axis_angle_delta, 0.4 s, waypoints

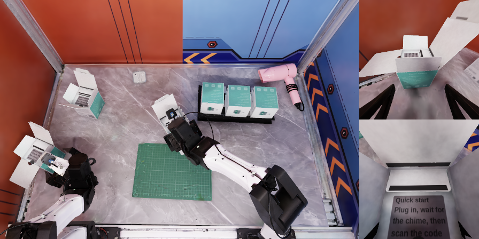R 374 1 97, 63 26 -73, 50 -86 13, 81. L 253 446 90, 48 82 -31, 87 -49 6, 93. Camera 6 -14 950, 44 1 -90, 1 -100 -1

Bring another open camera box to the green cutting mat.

right position: -2.5 2.0 2.5; rotation: 0.16 -0.10 0.98 25.0; gripper: 7.5
left position: 0.1 0.0 0.0; rotation: -0.42 -0.83 -0.38 0.7; gripper: 9.4
